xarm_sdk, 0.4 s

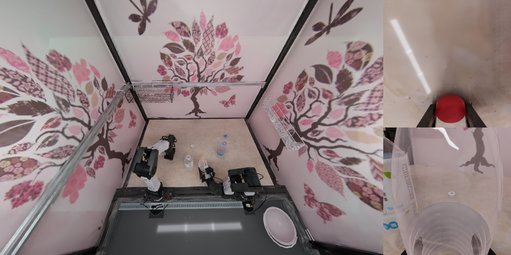R 158 -17 92, 92 38 -9, 39 -92 2, 59. L 271 241 16, -1 0 -100, 97 -23 -1, 31. Camera -126 63 894, 64 0 -77, -1 -100 -1
right.set_servo_cartesian([157.8, -17.0, 92.1, 168.5, -84.7, 34.1])
right.set_gripper_position(536)
left.set_servo_cartesian([271.1, 241.3, 16.4, -179.5, -0.1, 76.9])
left.set_gripper_position(283)

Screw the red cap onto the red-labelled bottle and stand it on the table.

right.set_servo_cartesian([160.0, -24.7, 127.0, 156.9, -84.5, 46.2])
right.set_gripper_position(436)
left.set_servo_cartesian([274.6, 223.7, 68.2, -181.4, 3.8, 76.4])
left.set_gripper_position(184)
